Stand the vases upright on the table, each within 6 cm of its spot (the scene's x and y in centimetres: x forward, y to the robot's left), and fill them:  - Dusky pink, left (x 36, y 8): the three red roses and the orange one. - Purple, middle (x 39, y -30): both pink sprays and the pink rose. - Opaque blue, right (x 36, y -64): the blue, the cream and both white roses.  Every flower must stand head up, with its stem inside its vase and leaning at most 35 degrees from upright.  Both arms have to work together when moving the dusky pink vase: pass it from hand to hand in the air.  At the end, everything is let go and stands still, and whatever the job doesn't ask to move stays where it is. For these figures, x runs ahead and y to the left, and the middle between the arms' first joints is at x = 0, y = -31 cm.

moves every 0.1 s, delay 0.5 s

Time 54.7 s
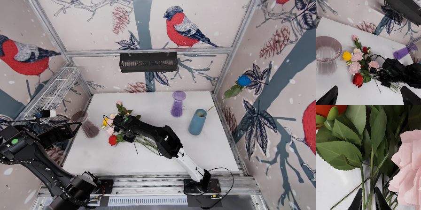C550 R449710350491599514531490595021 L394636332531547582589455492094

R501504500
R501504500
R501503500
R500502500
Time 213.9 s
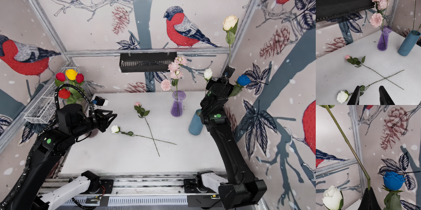C550 R578594373561485578579509439002 L443627343553543573581501441030

R499507497500500500498
R498514494502501500498
R496525493
R496531492
R493532491503501500498
R489534490504500500498
R487538490505500501498
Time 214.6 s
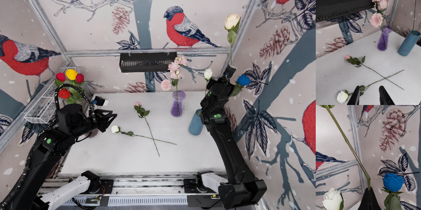C550 R578594372562483577579511439003 L443627343553543573581501441030

R487540489506500501498
R488542490506500501498
R488544491507500501498
R489545494507500501498
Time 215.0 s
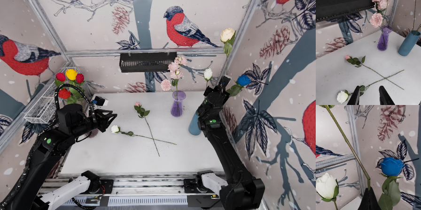C550 R577607372563485576577510438003 L443627343553543573581501441030

R488548498506500501498
R489548500504500500498
R490544499503500500498
R493540499500500499498
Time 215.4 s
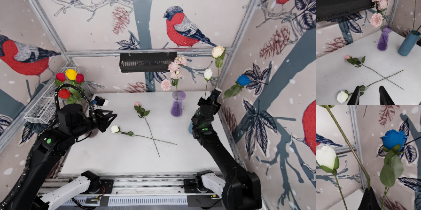C550 R573624370563485576578511438003 L443627343553543573581501441030

R493537500497499498498
R494523499
R495512498
R497504498
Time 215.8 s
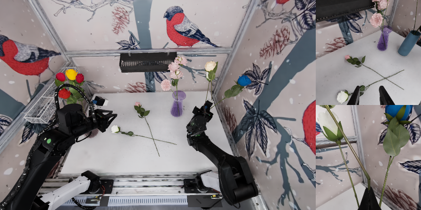C550 R570642371563484576578512438003 L443627343553543573581501441030

R497504498
R496505499
R496506499497499498498
R497506499497500499498
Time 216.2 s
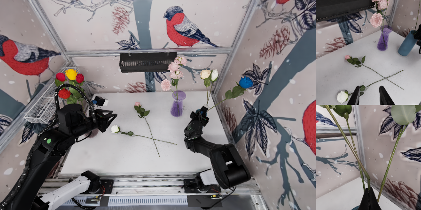C550 R569652372563485577578510438003 L443627343553543573581501441030

R498505500
R499503500
R500503500
hold
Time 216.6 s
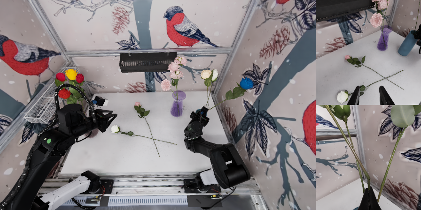C550 R568652371563484576578511438003 L443627343553543573581501441030

hold
R500501500499500500528
R500501500500500500528
R500501498499501499520
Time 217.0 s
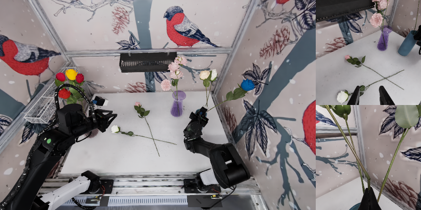C550 R568653371562485577578510438003 L443627343553543573581501441030

R501501497498502499500
R495495487498503499500
R489488477498504499500
R480478466499503499500
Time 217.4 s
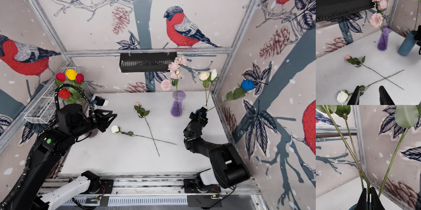C550 R568653371563485577578510438019 L443627343553543573581501441030

R478471459500503500500
R470477467496499496500
R464486476492495491500
R454505493484488483500
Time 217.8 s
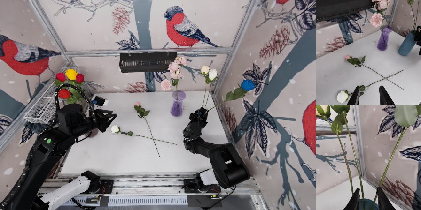C550 R567654369563486576577507437029 L443627343553543573581501441030

R447519505478482478500
R444532513474478475500
R442538517472475474500
R440541518471473477500
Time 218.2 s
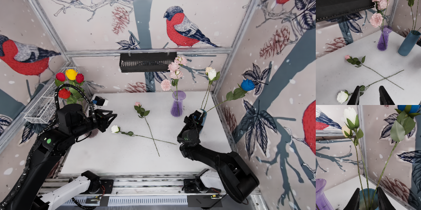C550 R553646359559486580581503441029 L443627343553543573581501441030

R439542517470471480500
R439544513468471482500
R440548510466472483500
R441548505464473485496
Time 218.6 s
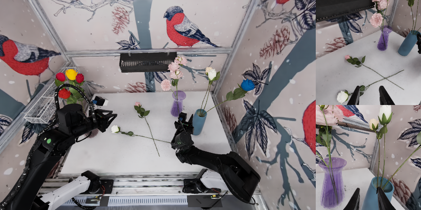C550 R540653359543493590587476456029 L443627343553543573581501441030

R444546500463474486500
R447541494462475488500
R449538490461476489500
R451535485460476489500
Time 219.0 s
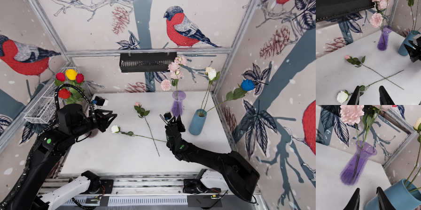C550 R522664365519513597586449490029 L443627343553543573581501441030

R453532481460477490500
R457529476459477490500
R459526473458477490500
R462522470458476491500
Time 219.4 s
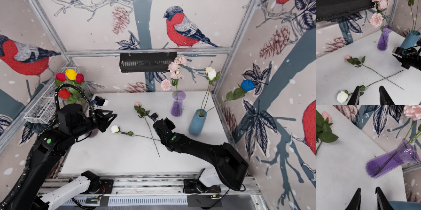C550 R504676367499545589574440530026 L443627343553543573581501441030

R465519468458476491500
R467518468460475494500
R468517471461476496500
R471526478467479498500
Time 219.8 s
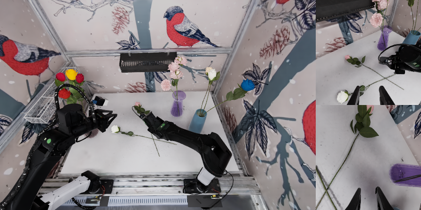C550 R488684365488574566558451565026 L443627343553543573581501441030

R472534485473483500500
R486538488481490499500
R495534491488495499500
R500517494493498500500
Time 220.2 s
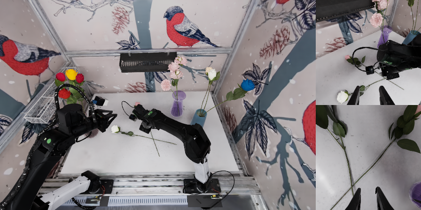C550 R473689361482593533537475590026 L443627343553543573581501441030

R501506496496500501500
R501503498496500501500
R502503497496500500500
R503503496496500500500
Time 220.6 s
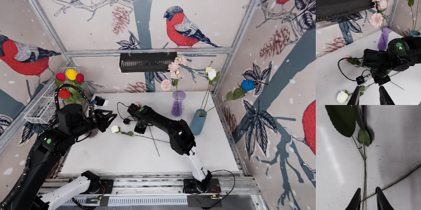C550 R464701359481598509522496597026 L443627343553543573581501441030

R503503497496500500500
R503503497496500500500
R503503498497500499500
R503503498
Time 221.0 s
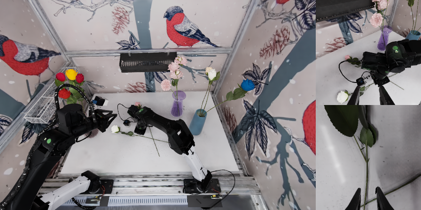C550 R463703358481598507521497598026 L443627343553543573581501441030

R502500498
R500498499
R500497500
R499497501
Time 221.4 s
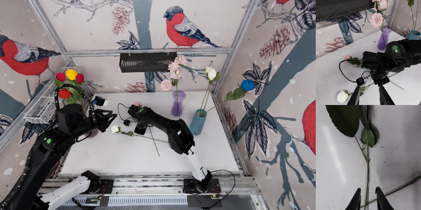C550 R464704358480598505521499598026 L443627343553543573581501441030

R499497501
R498497501
R498497501
R499497501
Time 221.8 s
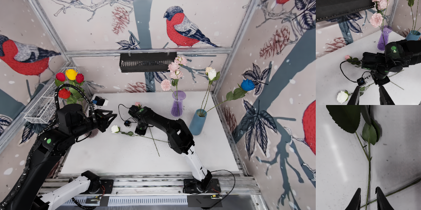C550 R464705357481598503521501598026 L443627343553543573581501441030

R499498501
hold
hold
hold
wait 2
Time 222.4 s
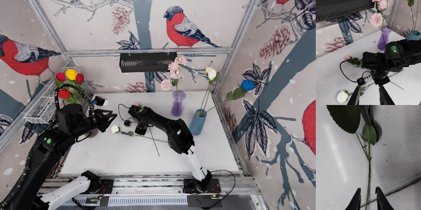C550 R464704357481598503521501598026 L443627343553543573581501441030

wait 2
R497506503501501501500
R493514506502501502500
R492521505
R494528503
R498534500
R499535500498501498500
R499532499498501497500
R500529498497501497500
R501524496498501498500
R502518496
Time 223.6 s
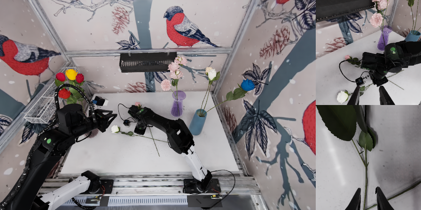C550 R462706359478597506521498598026 L443627343553543573581501441030

R502514496
R502511497
R502511497
R502511496
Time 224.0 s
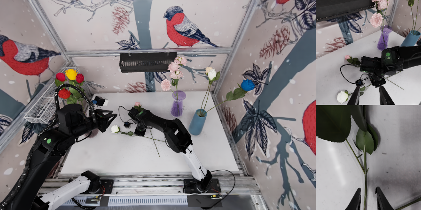C550 R461713360479598505521499598026 L443627343553543573581501441030

R502510496
R501507497
R500505498
R500504498
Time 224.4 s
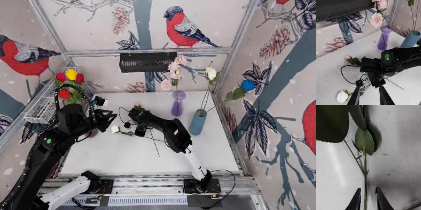C550 R461714360479598505521499598026 L443627343553543573581501441030

R500502498
hold
hold
hold
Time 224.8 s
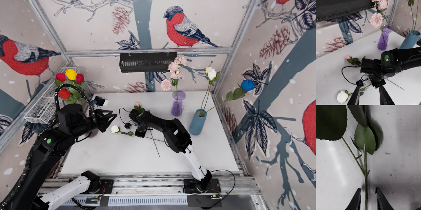C550 R462716359480598505522500598026 L443627343553543573581501441030

hold
hold
hold
R500503500
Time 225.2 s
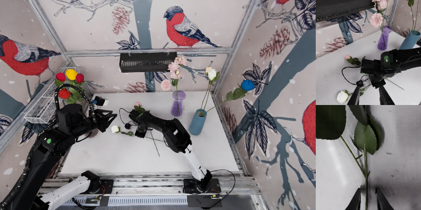C550 R462717359480598504522500598026 L443627343553543573581501441030

R499505501
R499505501500500500474
R499505501500500500474
R499503501500500500490
R500503501
R499503502
R498502503
R503492504502503503498
R508482505504505506498
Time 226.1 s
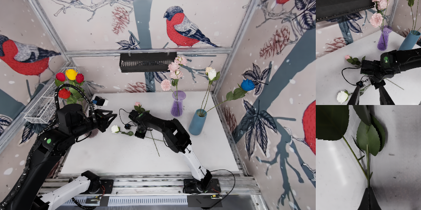C550 R462717359480598504522501598003 L443627343553543573581501441030

R518468505506510508498
R526454506507514508498
R532438510509519508498
R534424516512522509498
R538417518514523510498
R543418518514523509498
R548421518514522510498
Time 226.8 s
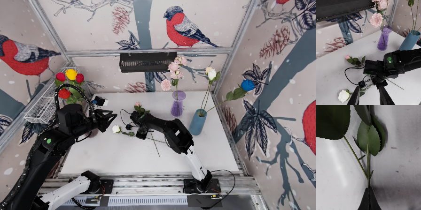C550 R465717356479598505525500597003 L443627343553543573581501441030

R552423518514522510498
R554423517515522511498
R555422517516522512498
R555422516517522513498
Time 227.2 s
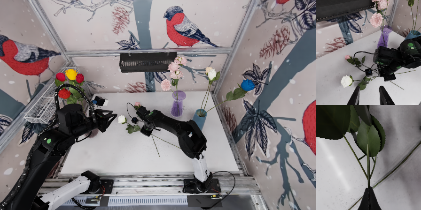C550 R475699359475595518543494590003 L443627343553543573581501441030

R556423515517522514498
R556423515518522514498
R556423514519522514498
R555419514520521514498
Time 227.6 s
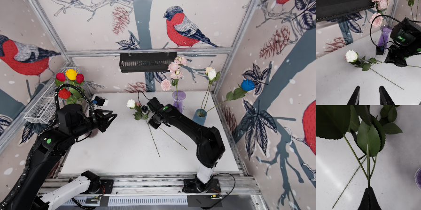C550 R489678365471589536562489578003 L443627343553543573581501441030

R554413514523521515498
R555407513526521516498
R555404510527521517498
R555401510530521517498
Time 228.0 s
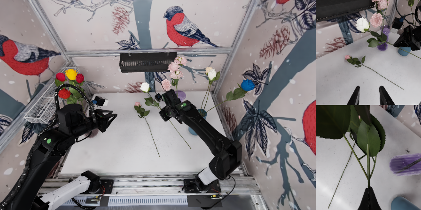C550 R506659370471579554579487561003 L443627343553543573581501441030

R554397511532521517498
R555396509534520517498
R556394507536519516498
R557393504539518514498
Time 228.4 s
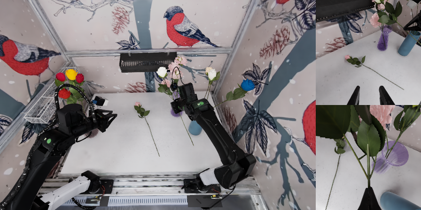C550 R523642375476567570591490541003 L443627343553543573581501441030

R557391502541516512498
R554399501540514509498
R553406501539512506498
R543429501531509502498
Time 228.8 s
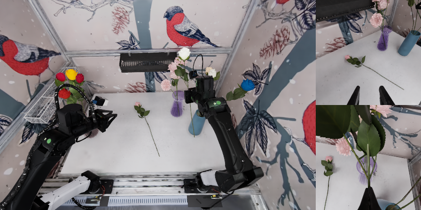C550 R540622380487549586598496517003 L443627343553543573581501441030

R534449502524507500498
R518462500518503499498
R508469498514501499498
R503471495512500499498
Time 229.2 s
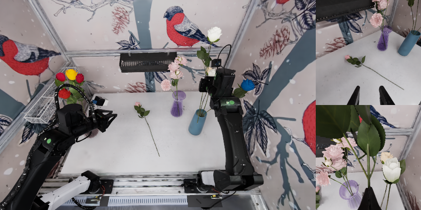C550 R560604385502525597600503497003 L443627343553543573581501441030

R502470493512500499498
R502471492511500499498
R502472492511500499498
R502474492510501499498
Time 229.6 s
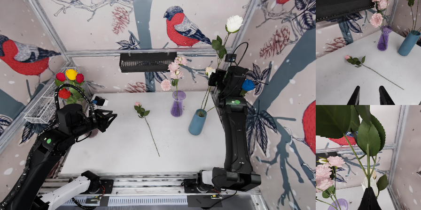C550 R570596387510512599599505489003 L443627343553543573581501441030

R501478492508501499498
R500483492506500499498
R500488492504500500498
R500492494
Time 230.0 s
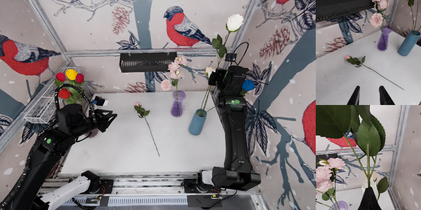C550 R570595388510509599599506490003 L443627343553543573581501441030

R500497498
hold
R500503502
R500503501
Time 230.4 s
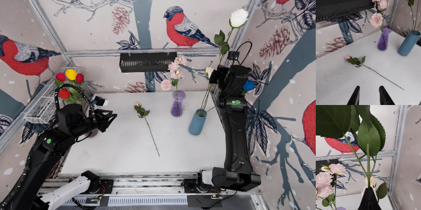C550 R571590387510503599599506490003 L443627343553543573581501441030

R500503501
R500503501
R500503501
R500503501
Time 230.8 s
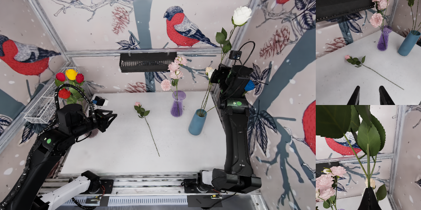C550 R571588385510500600599506490003 L443627343553543573581501441030

R500502501
R500502501
R500502501
R500502501
R501502501
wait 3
R501506501502500499498
R502511500504500498498
R501522499504500498498
R499526495505501498498
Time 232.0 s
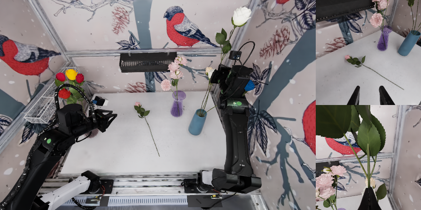C550 R571589386510501600599506490003 L443627343553543573581501441030

R496525493508500498498
R496524492510500497498
R497528494510500497498
R498533496510501497498
R498537493509501497498
R498539489509501497498
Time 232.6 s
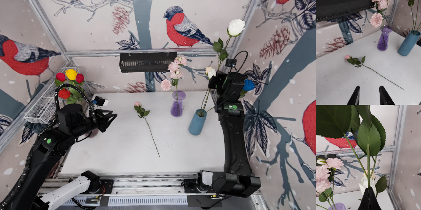C550 R571601387510504599599506490003 L443627343553543573581501441030

R496538485509501497498
R494537482510501497498
R492533481509501497498
R491530482508501497498
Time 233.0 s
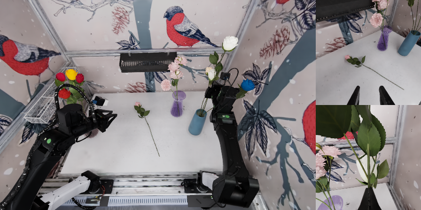C550 R571617386510504599599506490003 L443627343553543573581501441030

R491525484506501498498
R492523485505501498498
R494511489505501498498
R497501492505501498498
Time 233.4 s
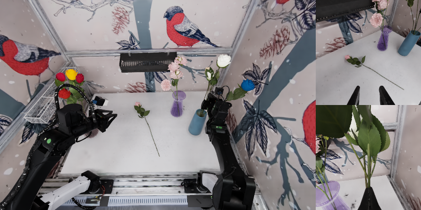C550 R570637383510504599599506490003 L443627343553543573581501441030

R499492494505501498498
R499492495505501498498
R499494495504501498498
R499495495504501498498
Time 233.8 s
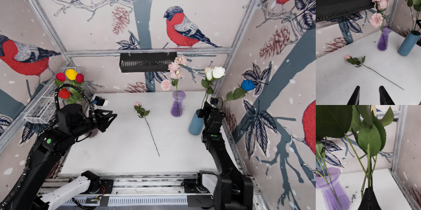C550 R567649379509505599599506491003 L443627343553543573581501441030

R499497495503501498498
R499500497
hold
hold
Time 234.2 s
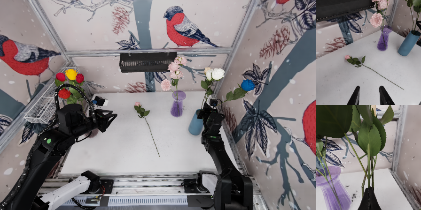C550 R567649379509504600599506491003 L443627343553543573581501441030

hold
hold
hold
hold
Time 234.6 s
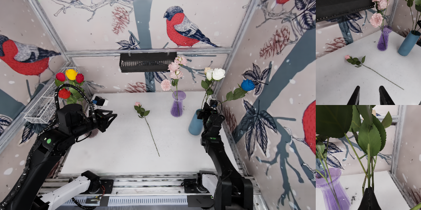C550 R567648377510500600599505490003 L443627343553543573581501441030

hold
R500501500499500500528
R500502500499500500528
R500504499498500500520
R499506498
R498508485495500501500
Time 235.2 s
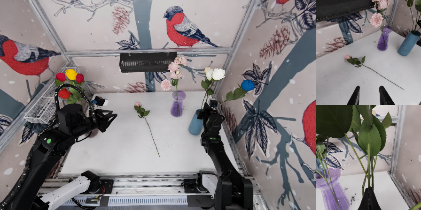C550 R567648377510500599599504490003 L443627343553543573581501441030

R497510473494500501500
R497507458493501501500
R496509452493501501500
R493516457489500502500
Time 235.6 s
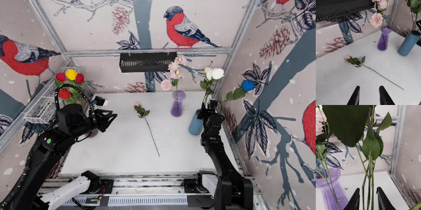C550 R567648377510500599599504490029 L443627343553543573581501441030

R489523464485499502500
R478535484476495502500
R469541498469492502500
R457544512463489501500
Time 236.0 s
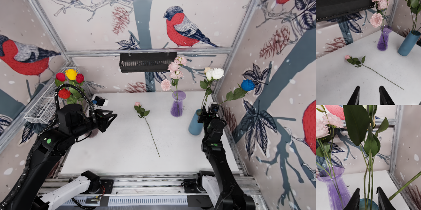C550 R566646368510498599599504490029 L443627343553543573581501441030

R451541518462488499500
R445542520462488496500
R444544518462488494500
R443542515464490492500
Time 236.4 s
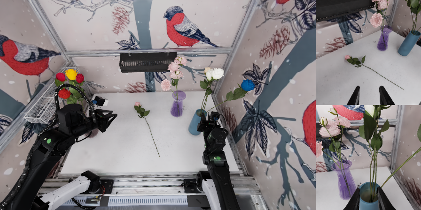C550 R560647357505505600600504495029 L443627343553543573581501441030

R445539512465491491500
R445538510467493490495
R446541509466494489495
R447544506466495488500
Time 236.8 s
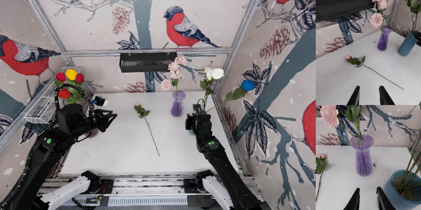C550 R540659365488541590599502512029 L443627343553543573581501441030

R448545504466496487500
R449544500467496487500
R449542496467495488500
R448537495471493491500
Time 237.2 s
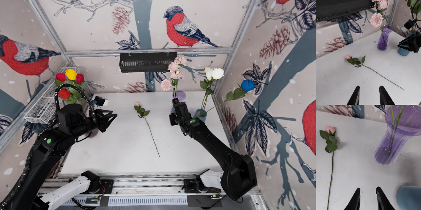C550 R518670372482569570596499526026 L443627343553543573581501441030

R447533494474492493500
R458537495480493496500
R467542497485495497500
R489545493487498496500
